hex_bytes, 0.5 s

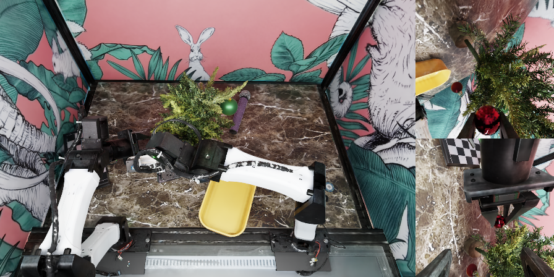R -127 644 347, -53 68 51, -8 -64 77, 79. L -169 688 417, 67 52 53, -22 -54 81, 27. Camera 924, 2 85 53, 100 -2 0

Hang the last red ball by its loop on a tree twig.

8008008008008008002638107D981780B80F7FF80F
